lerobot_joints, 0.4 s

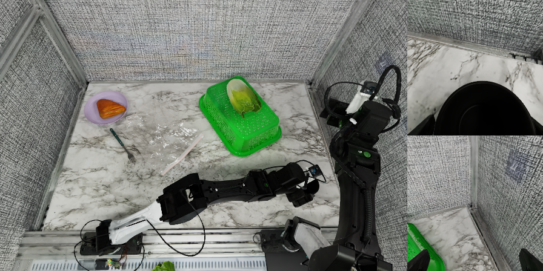R joints -22 60 58 -14 -1 -1, 341 -442 340, 89 -35 -28, -37 -93 0, 91. L joints -75 149 123 -5 0 0, 181 -372 84, 22 -82 -52, -97 -26 0, 91. Camera -106 13 894, 52 -2 -85, -2 -100 2
{"right_j1.pos": -22.0, "right_j2.pos": 60.3, "right_j3.pos": 58.4, "right_j4.pos": -13.8, "right_j5.pos": -1.0, "right_j6.pos": -0.8, "right_grip.pos": 99, "left_j1.pos": -75.0, "left_j2.pos": 149.0, "left_j3.pos": 123.2, "left_j4.pos": -5.5, "left_j5.pos": -0.4, "left_j6.pos": -0.4, "left_grip.pos": 100}

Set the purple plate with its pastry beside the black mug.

{"right_j1.pos": -22.0, "right_j2.pos": 60.3, "right_j3.pos": 58.4, "right_j4.pos": -13.8, "right_j5.pos": -1.0, "right_j6.pos": -0.8, "right_grip.pos": 100, "left_j1.pos": -75.1, "left_j2.pos": 137.3, "left_j3.pos": 106.3, "left_j4.pos": -1.1, "left_j5.pos": -0.1, "left_j6.pos": -0.5, "left_grip.pos": 100}
